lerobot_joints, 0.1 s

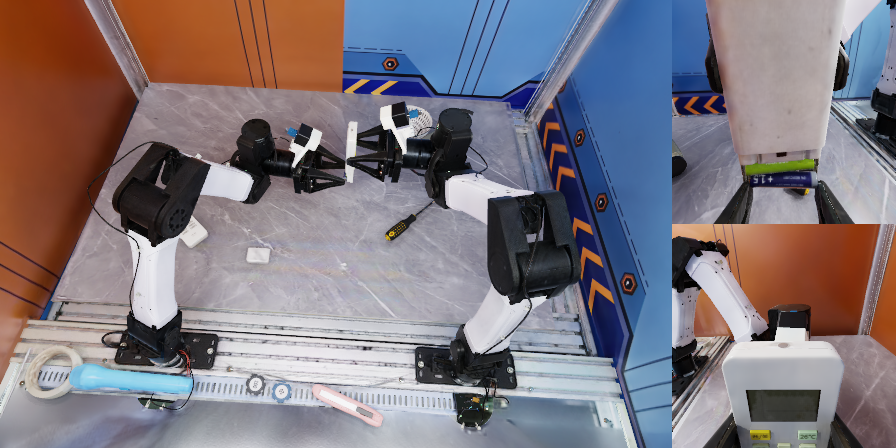R joints 13 100 56 44 -76 1, 349 -56 253, 2 100 -1, 100 -2 -1, 52. L joints -24 119 63 59 73 -2, 349 -28 178, -13 -99 0, -99 13 0, 42. Camera -162 -40 842, 50 2 -86, 6 -100 1
{"right_j1.pos": 13.2, "right_j2.pos": 100.0, "right_j3.pos": 56.1, "right_j4.pos": 43.7, "right_j5.pos": -76.1, "right_j6.pos": 1.2, "right_grip.pos": 57, "left_j1.pos": -24.3, "left_j2.pos": 119.5, "left_j3.pos": 63.2, "left_j4.pos": 58.8, "left_j5.pos": 73.4, "left_j6.pos": -2.2, "left_grip.pos": 46}

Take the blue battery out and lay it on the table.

{"right_j1.pos": 13.3, "right_j2.pos": 100.4, "right_j3.pos": 56.3, "right_j4.pos": 44.0, "right_j5.pos": -76.6, "right_j6.pos": 1.4, "right_grip.pos": 12, "left_j1.pos": -23.1, "left_j2.pos": 118.3, "left_j3.pos": 61.7, "left_j4.pos": 58.0, "left_j5.pos": 75.1, "left_j6.pos": -2.2, "left_grip.pos": 42}
